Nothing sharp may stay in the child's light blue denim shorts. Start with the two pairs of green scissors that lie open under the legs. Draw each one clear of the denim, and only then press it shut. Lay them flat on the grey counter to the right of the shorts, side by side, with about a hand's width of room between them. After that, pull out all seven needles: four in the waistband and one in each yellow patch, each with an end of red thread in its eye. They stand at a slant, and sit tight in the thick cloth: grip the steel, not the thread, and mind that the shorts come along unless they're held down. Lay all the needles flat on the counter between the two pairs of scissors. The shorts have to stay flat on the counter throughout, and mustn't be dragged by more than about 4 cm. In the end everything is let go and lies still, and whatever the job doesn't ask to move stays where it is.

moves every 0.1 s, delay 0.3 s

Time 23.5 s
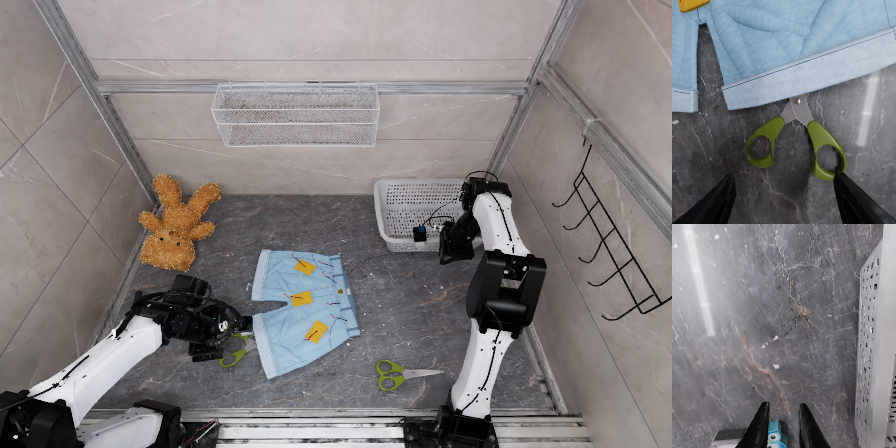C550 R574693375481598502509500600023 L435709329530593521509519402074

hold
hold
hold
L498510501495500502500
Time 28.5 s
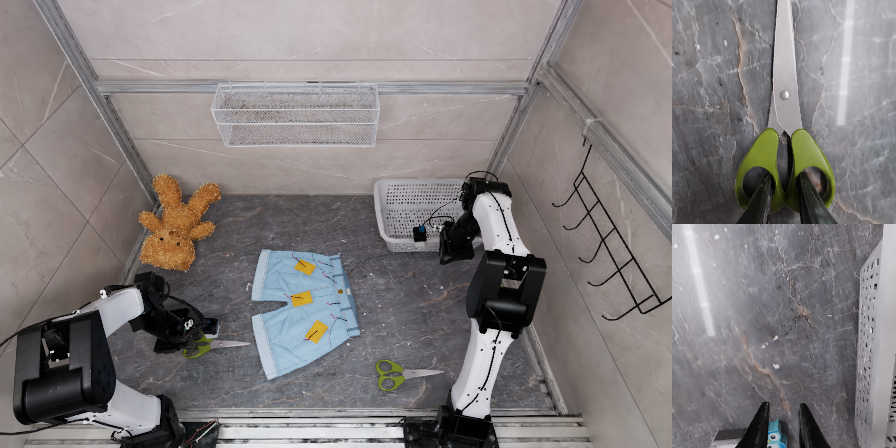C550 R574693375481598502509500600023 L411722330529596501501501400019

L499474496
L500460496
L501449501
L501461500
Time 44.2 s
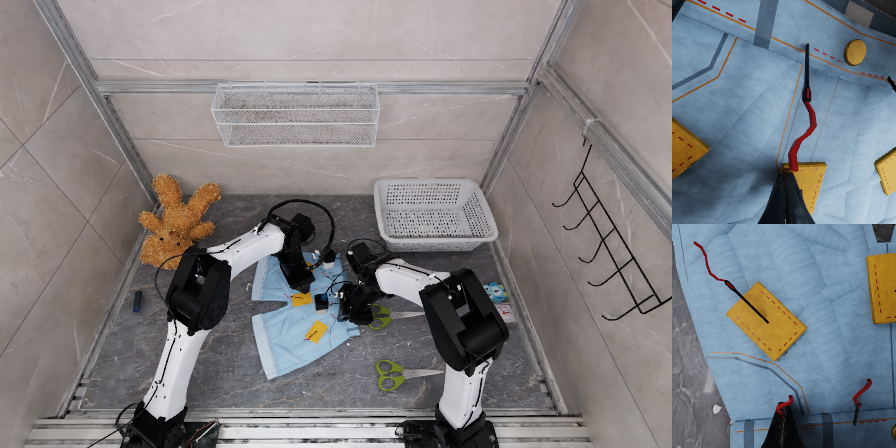C550 R505717343455589491482501598000 L481720367523596485543476413000

R496495499 L500516498
R493492498 L500516498
R490489498 L501516498
R487486498 L501516497
R486483497 L500516497
R486479497 L500516498
R487477498 L501516497
R493481498 L501516497
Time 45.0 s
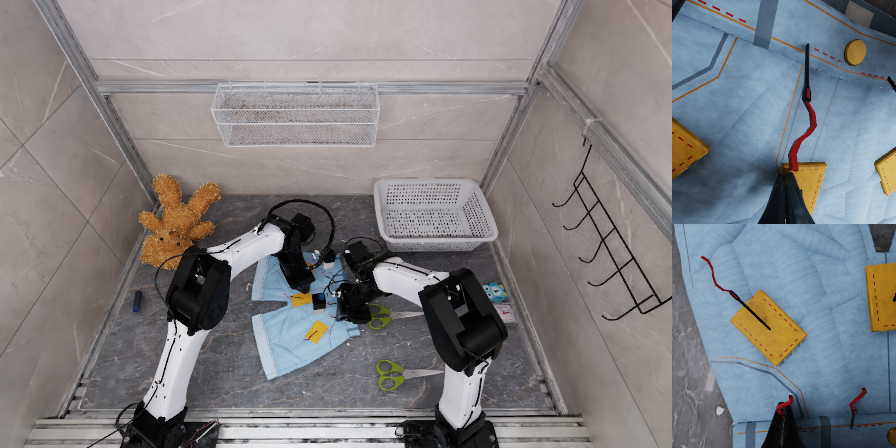C550 R502715343456589490481501598000 L481720367523596485543476413000

R498486497 L501516498
R501490496 L500516498
R501491496 L501516498
R500491497 L501516497
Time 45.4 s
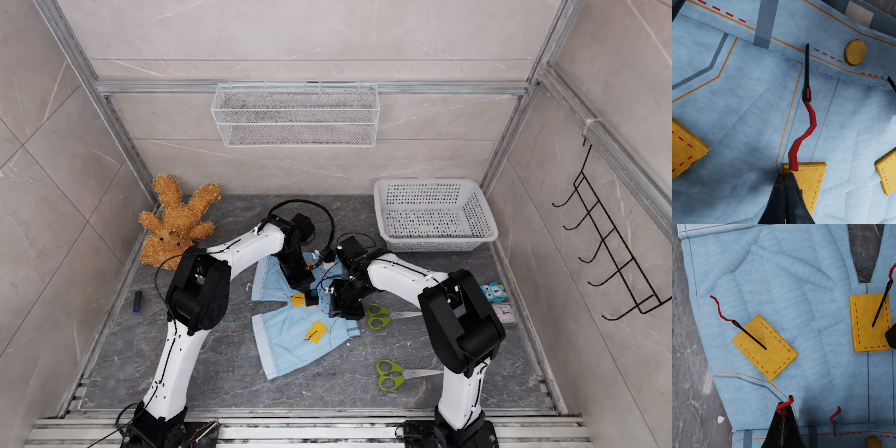C550 R499712343455589491480500598000 L481720367523596485543476413000

R500491498 L500516498
R500492498 L501516497
R500495499 L501516497
L501516498
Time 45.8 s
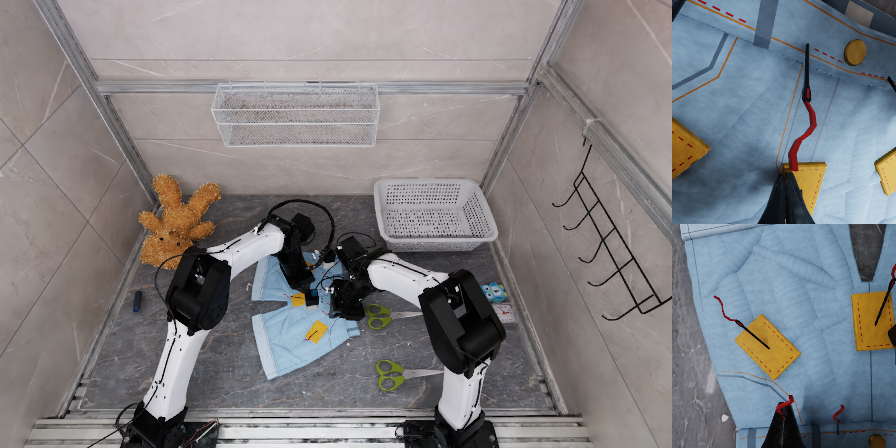C550 R499710343454589491481500598000 L481720367523596485543476413000

R501502499 L500516498
R501502500 L501516497
R501502500 L501516497
R502502500 L501516498
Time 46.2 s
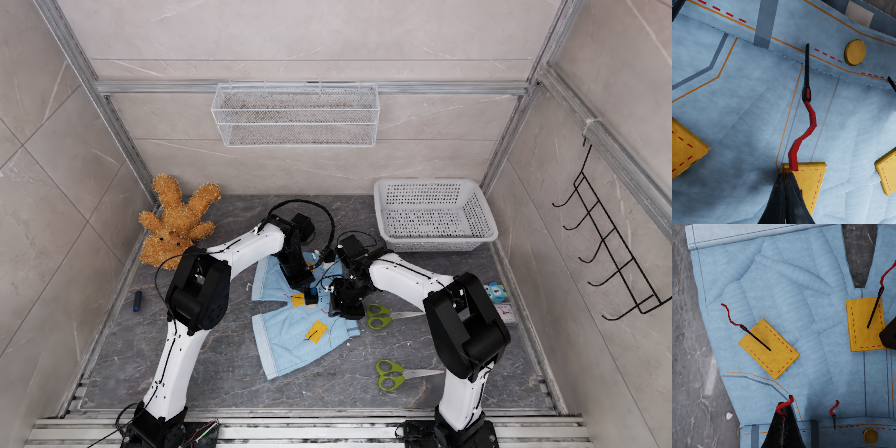C550 R499709343454588492482500598000 L481720367523596485543476413000

R501502500 L500516498
R501502500 L501516497
R501502500 L501516497
R501502499 L500516497
L500516497
R515503493500501493500 L501516497
R529504487500502487500 L501516498
R537503484501502484500 L501516497
R542502484501502483500 L501516498
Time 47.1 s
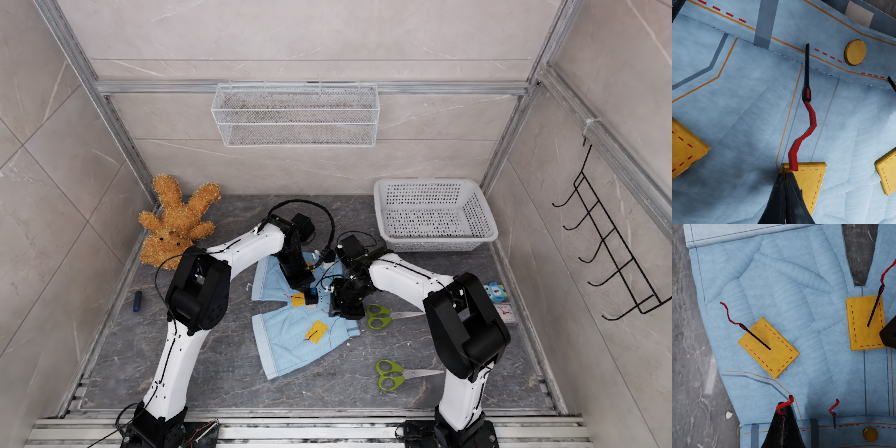C550 R500709343455589492482500598000 L481720367523596485543476413000

R544503484502502482500 L501516498
R547505483501503481500 L501516498
R549505483502502480500 L500516498
R549504484502503480500 L500516498
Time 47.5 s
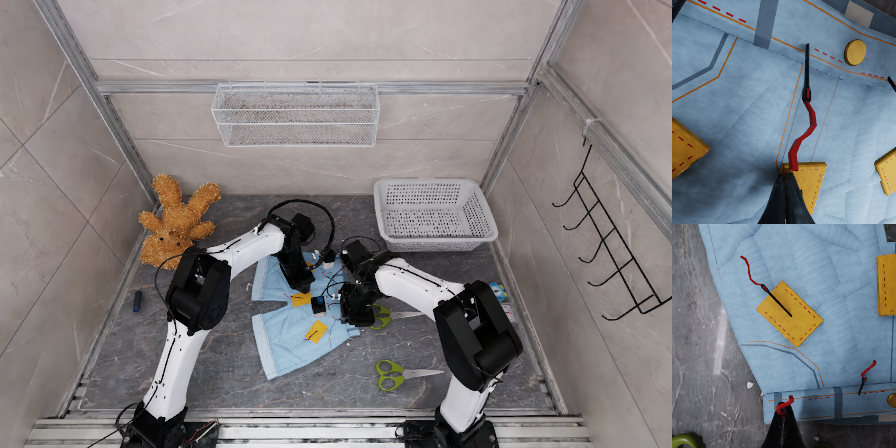C550 R512710336472596494484501599000 L481720367523596485543476413000

R550504485502503479500 L501516497
R551504485502503479500 L501516498
R551504484502503479500 L500516497498500502500
R552504484502504479500 L501516498
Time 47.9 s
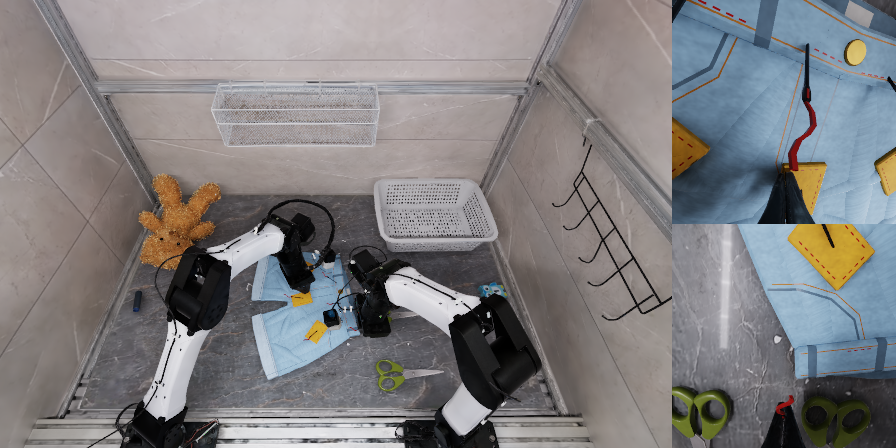C550 R524711331490599497486502599000 L481720367523596485543476413000

R551503484502504479500 L500516497
R551508484502504478500 L501516497
R550513484503504478500 L501516498
R546515485503504480500 L501516498
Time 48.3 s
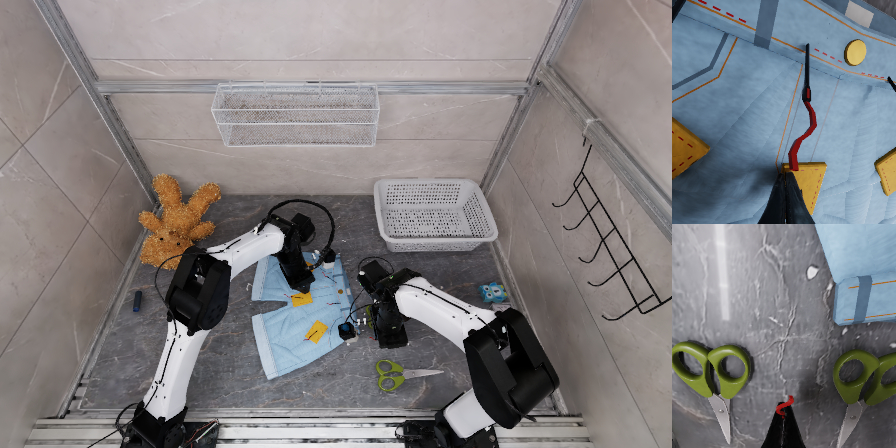C550 R536712326506600500488501599000 L481720367523596485543476413000

R533519492502503486500 L500516497
R519521501503503492500 L500516497
R509518505503502496500 L500516498
R505514505502502498500 L500516498
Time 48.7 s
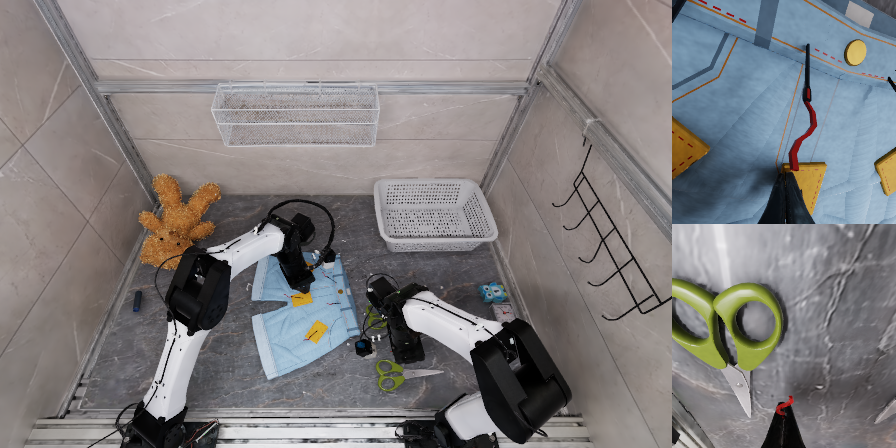C550 R549717319525597499490503599000 L481720367523596485543476413000

R504508504501502499514 L501516498
R504505503501502499510 L501516497498500502500
R505504501500502498506 L500516497
R505504500 L501516497
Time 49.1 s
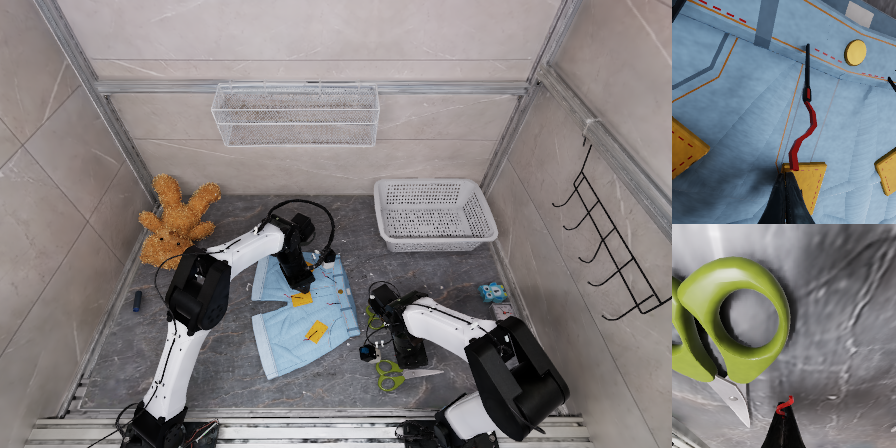C550 R550720320526597502491500600003 L481720367523596485543476413000

R505504500 L500516498
R505504499 L500516498498500502500
R504503499 L500516498
R502501499 L500516497
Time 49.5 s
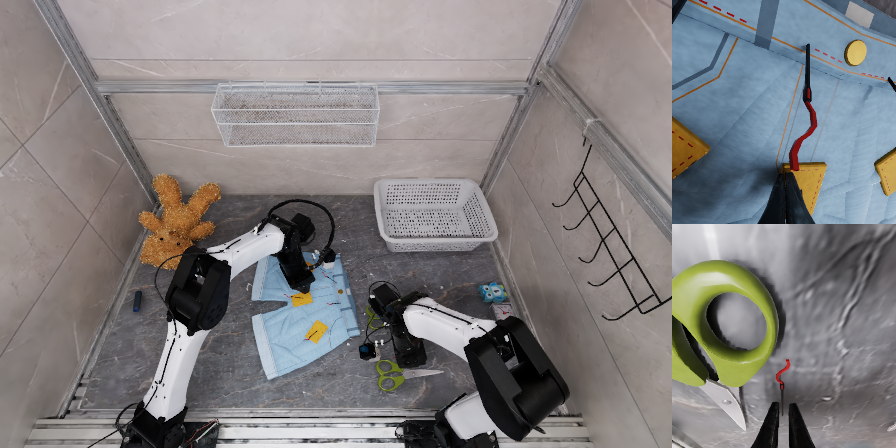C550 R550721321526596503492499600009 L481720367523596485543476413000

R493483506499498503500 L500516497498500502500
R485467513499497507500 L500516497
R474466522498494513513 L500516498498500502500
R467474526498492517513 L501516497497500502500
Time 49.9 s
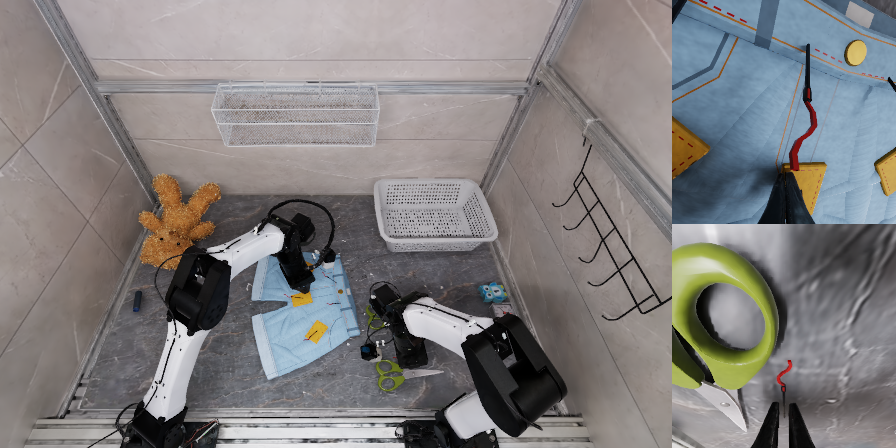C550 R551721321528596502493500600009 L481720367523596485543476413000

R464487523496489519508 L500516497497500502500
R462494521495488520500 L500516497498500502500
R459495525496487522500 L500516497498500502500
R455493530499487524500 L500516497498500502500
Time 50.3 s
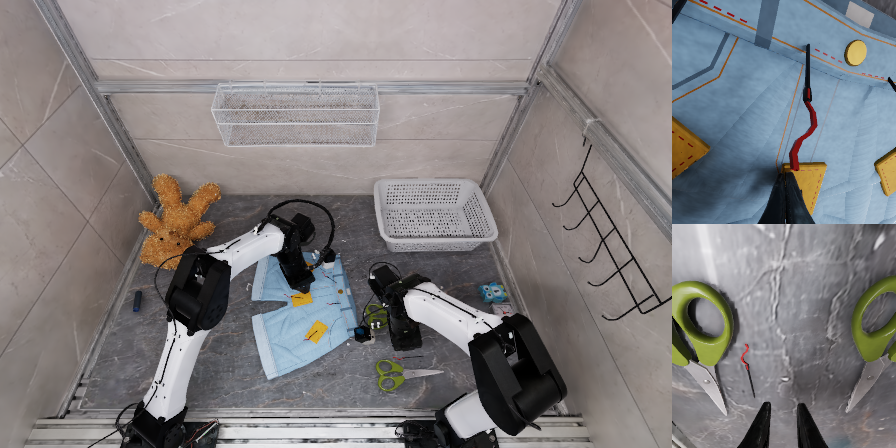C550 R544713330516599504490498599021 L481720367523596485543476413000

R453491533501487524500 L501516497497500502500
R452491533502487525500 L500516498497500502500
R452490533502487525500 L500516498498500502500
R453490533503488525500 L500516497498500502500
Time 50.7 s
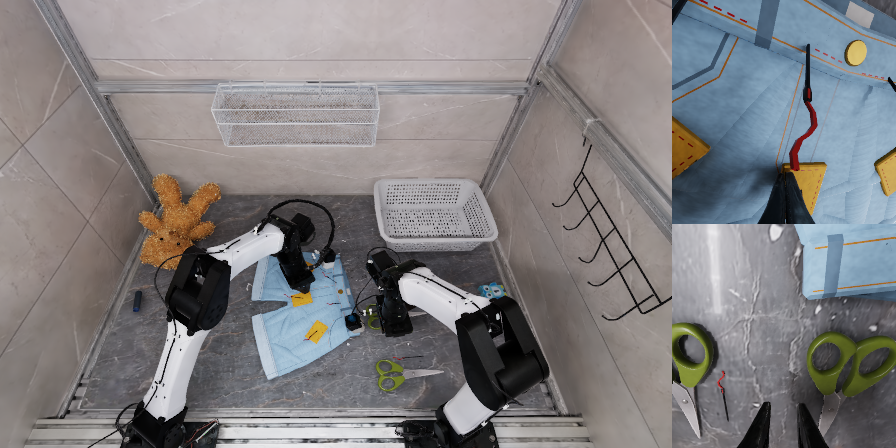C550 R534713337498600500481499598021 L481720367523596485543476413000

R463491524503490520500 L501516497498501502500
R466490522503491519500 L500516497497500502500
R468489520503491518500 L500516497497500502500
R468489523504492517500 L501516498498501502500
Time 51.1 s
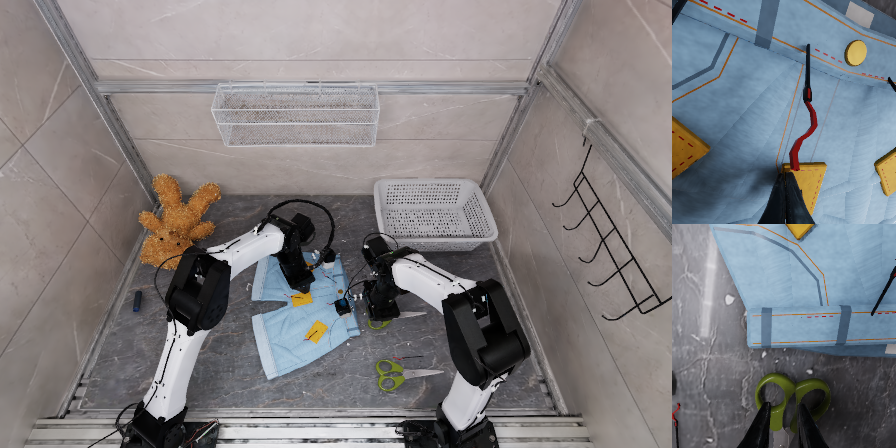C550 R523713347478598500474494596021 L481720367523596485543476413000

R473490519504493514500 L500516498498501502500
R476490516503494513500 L501516497498500502500
R478490514503494512500 L501516497497500502500
R479490514503494512500 L500516497497500502500
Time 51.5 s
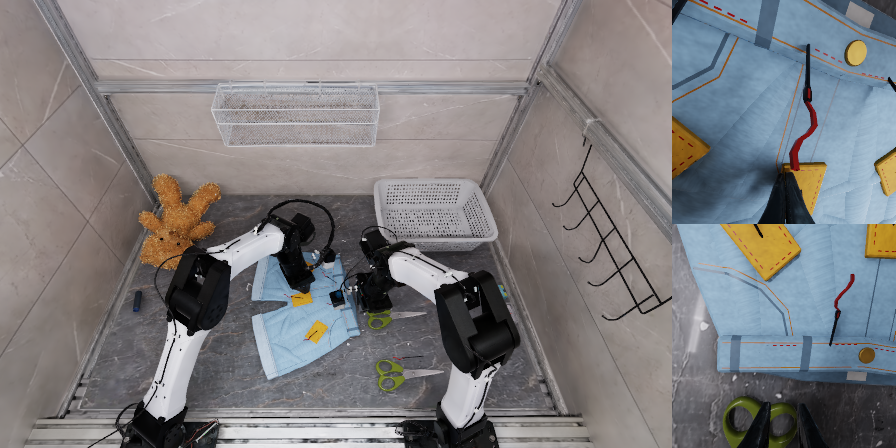C550 R517713351468595500471490595021 L481720367523596485543476413000

R481490513503495511500 L500516497498501502500
R482490512503495510500 L500516497498501502500
R482490512503495510500 L500516497498501502500
R482490512503495510500 L500516497497501502500
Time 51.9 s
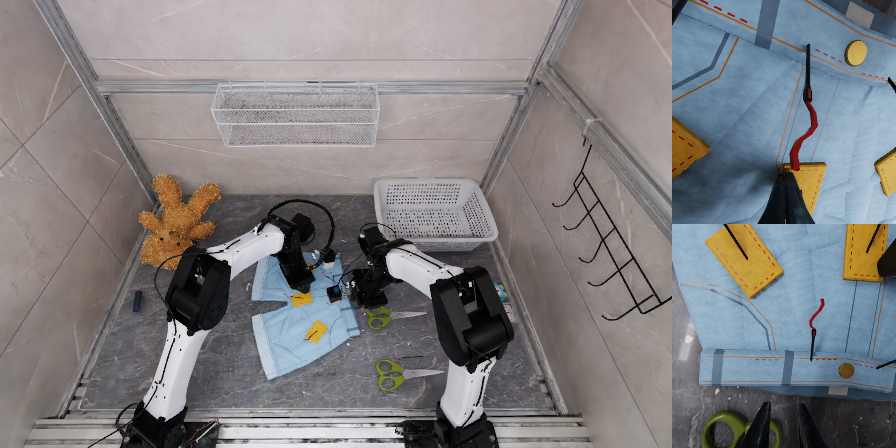C550 R514713353463593499469488594021 L481720367523596485543476413000

R483490511503496509500 L500516497498501502500
R486491509503496508500 L500516498498500502500
R488491508503497507500 L500516497497500502500
R489491507503497506500 L501516497497501502500
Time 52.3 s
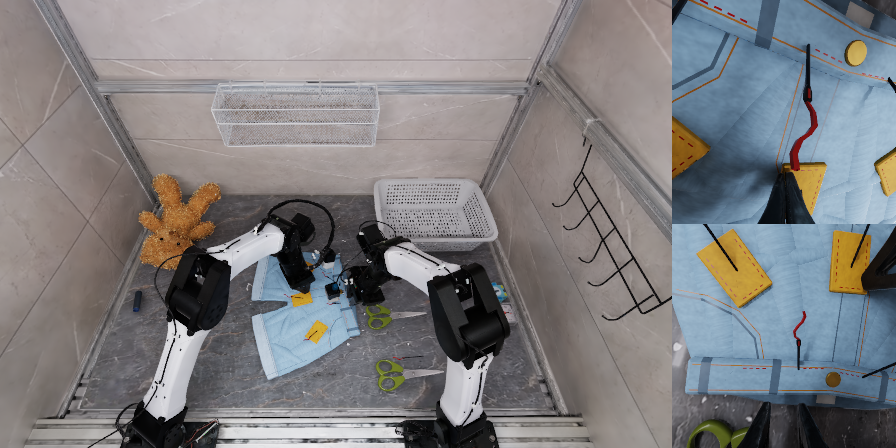C550 R512712355459591499468486594021 L481720367523596485543476413000

R490492506502497506500 L500516498498501502500
R491492506502497505500 L501516497498501502500
R491492506502497505500 L500516497498501502500
R492493505502497504500 L500516497497500502500
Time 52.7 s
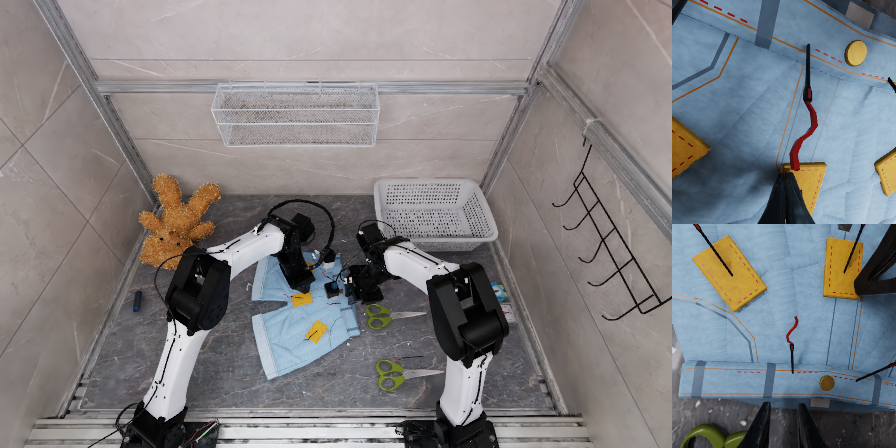C550 R511712356458591499468485593021 L481720367523596485543476413000

R495495502501498503500 L501516497497501502500
R497498501 L500516497498501502500
L500516498498501502500
L500516497498501502500
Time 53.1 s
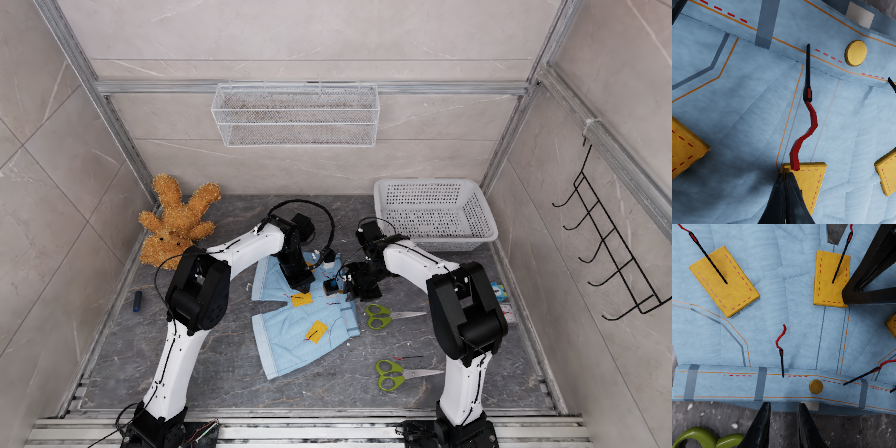C550 R509710357454589500466482592021 L481720367523596485543476413000

L500516497497500502500
L500516498497500502500
R494506497499498499500 L501516497498501502500
R488513495497496498500 L500516497498501502500
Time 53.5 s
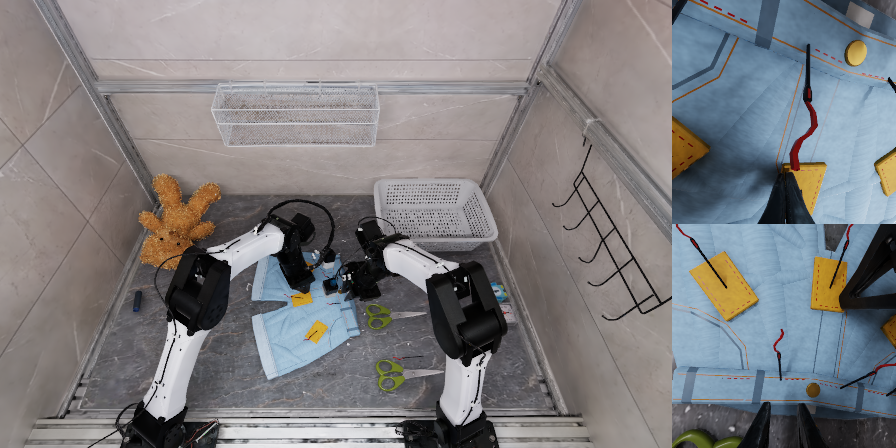C550 R508711357453589499465483592021 L481720367523596485543476413000

R482519492496495498500 L500516497498501502500
R479521490496493498500 L500516498498501502500
R481516490497494498500 L500516497497500502500
R484511493498495499500 L501516497497500502500
R490505496 L500516497498501502500
R494502497 L500516498498501502500
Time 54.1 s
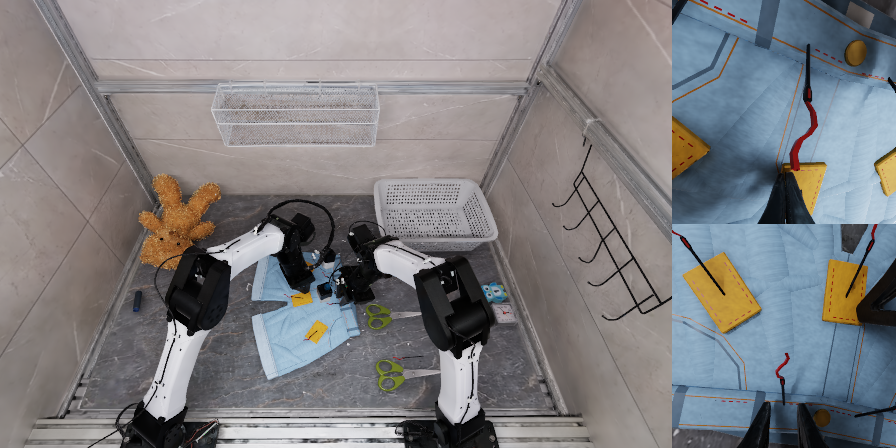C550 R503717355456589492460488591021 L481720367523596485543476413000

R496500497500499500479 L500516497498501502500
R497500497500499500479 L500516497497500502500
R497500497500499500492 L500516497497500502500
R497500497 L500516497498501502500
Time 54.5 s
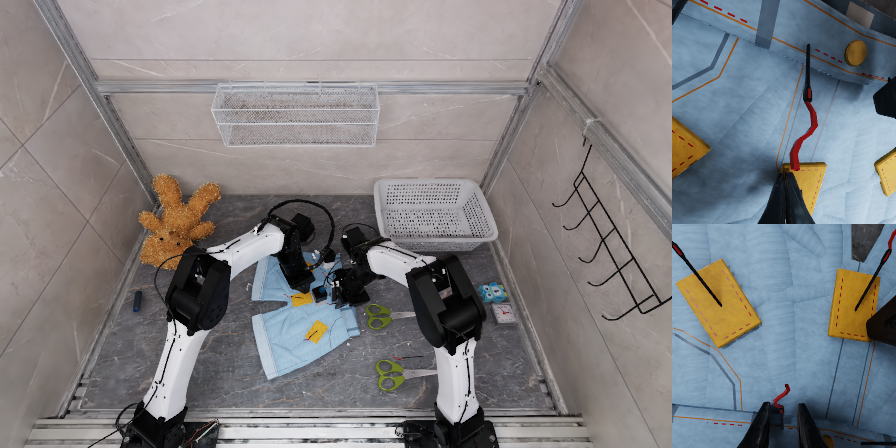C550 R502718355456589492459488590004 L481720367523596485543476413000

R497500497 L500516498
R497500497 L500516497498501502500
R495498496 L500516497497500502500
R493496495 L500516497497500502500
R490493493 L500516497498501502500
R488490492 L501516497498501502500
R485486490 L500516498498501502500
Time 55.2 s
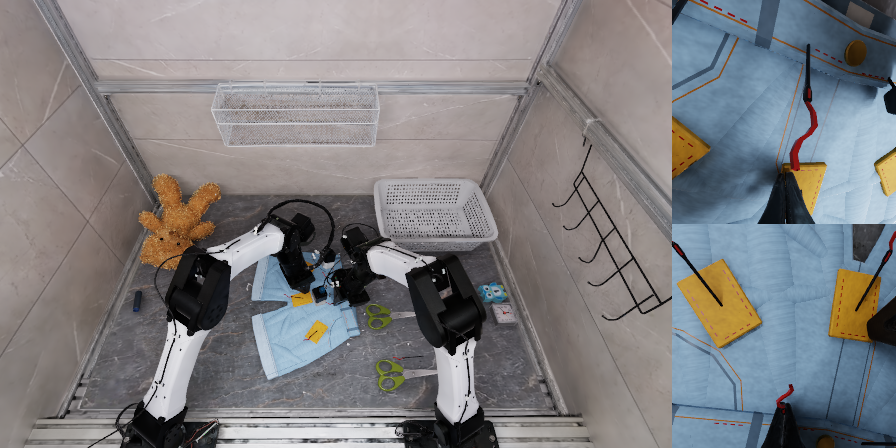C550 R502718355457590492459488590000 L481720367523596485543476413000

R482482488 L500516497497501502500
R480475487498499503500 L500516497497501502500
R478469486498499505500 L501516497497500502500
R479470487498499506500 L500516497497500502500
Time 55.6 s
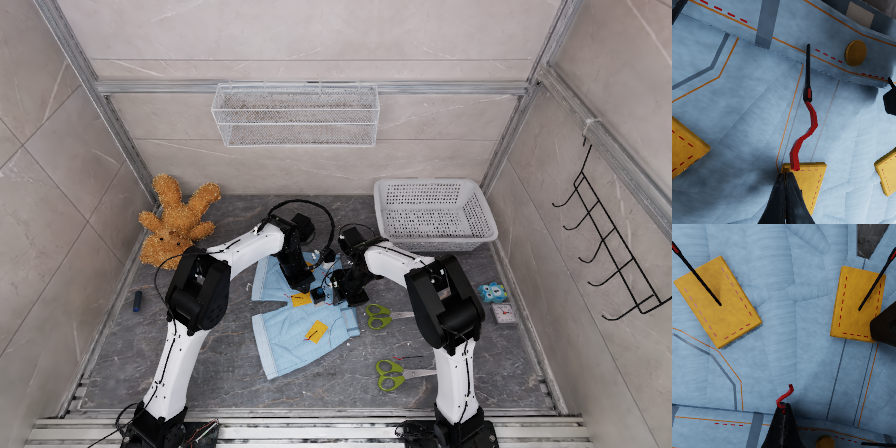C550 R502718355461592493459489590000 L481720367523596485543476413000

R485476490499499506500 L500516498498500502500
R495484496499501504500 L500516497498501502500
R503487501500503502500 L500516497497501502500
R504488502500503501500 L500515498
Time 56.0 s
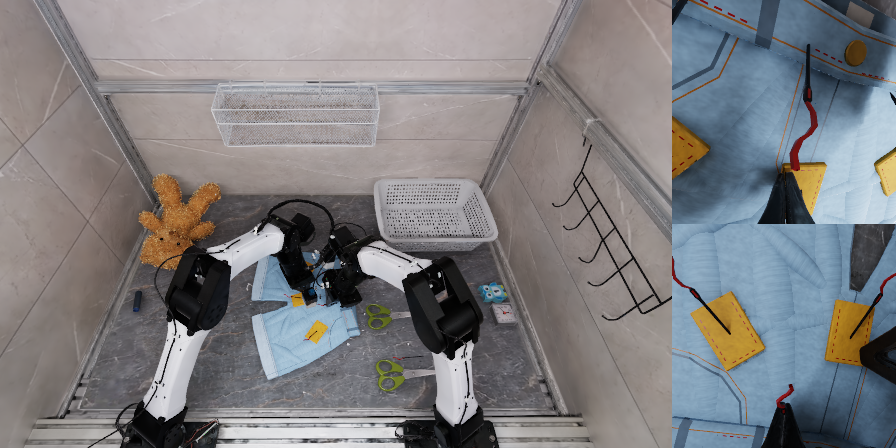C550 R495713351458590490455489589000 L481720367523596485543476413000

R505488502500503501500 L501515497
R504489502 L500515497
R503491502 L500515498
R503495503 L500515497
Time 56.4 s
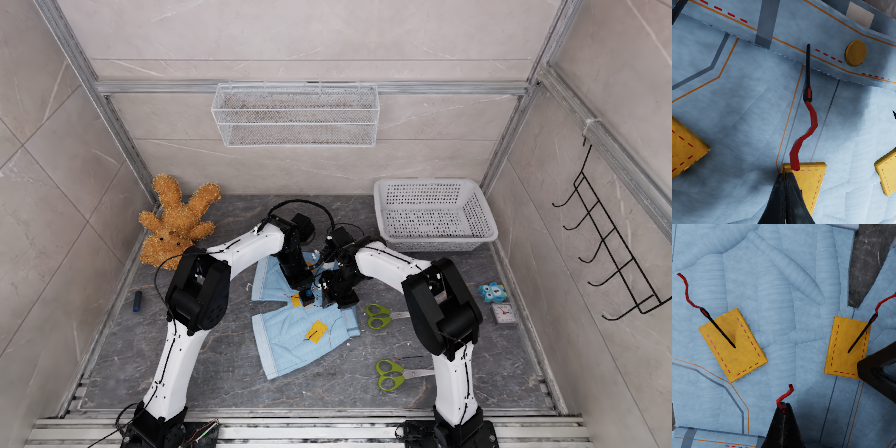C550 R495712351457590490456489589000 L481720367523596485543476413000

R502499502 L501515498
L501515497
L500515498
L500515498
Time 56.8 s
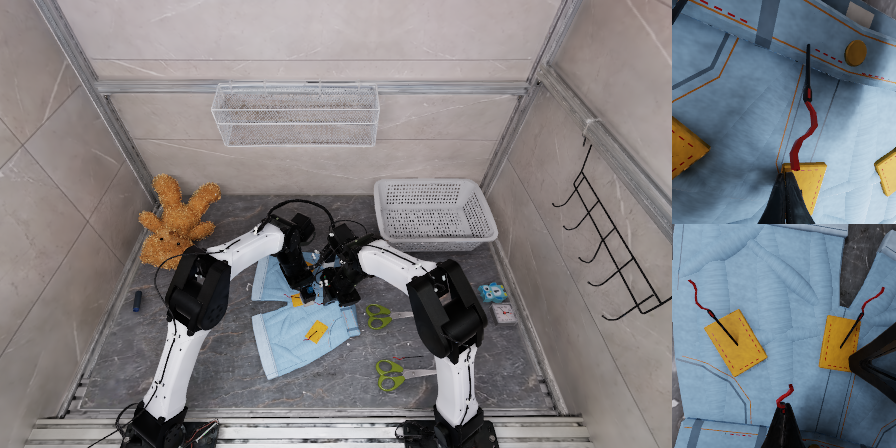C550 R496710351456589491457488590000 L481720367523596485543476413000

L501515497
L501515497
L500515498
L501515498
L500515498
L500515498
R512503494500503495500 L501515498
R525503488500505490500 L500515498
R538505481499507485500 L500515498
R546505477499508481500 L501515497
R550506477500509479500 L501515498
R551508476500510478500 L500515498
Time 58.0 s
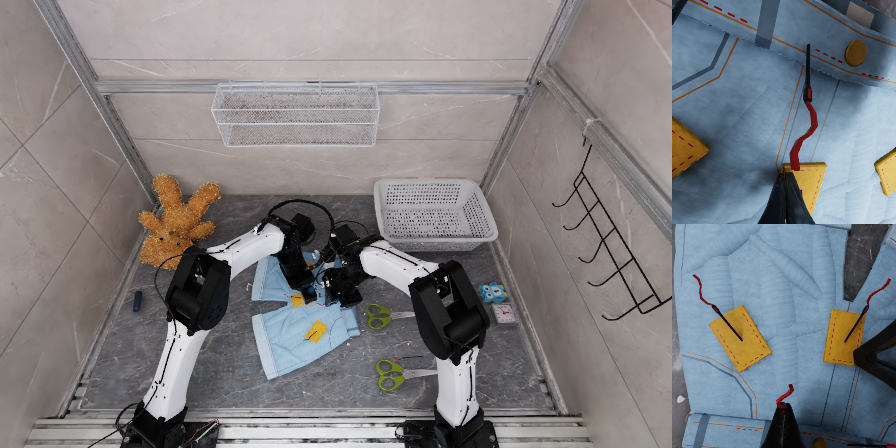C550 R501709348462592492460491591000 L481720367523596485543476413000

R552509476500510478500 L500515497
R553509477500510478500 L500515498
R553509477500510478500 L500515498
R553509476501510478500 L500515497
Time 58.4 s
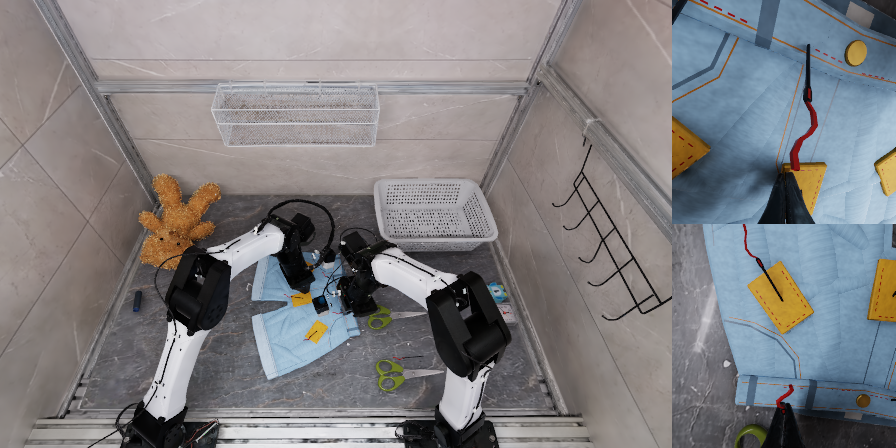C550 R512710343475597495466496594000 L481720367523596485543476413000

R553508476501510477500 L501515498
R553507476502510477500 L501515498
R553507477502510477500 L500515497
R554507476502510477500 L501515498
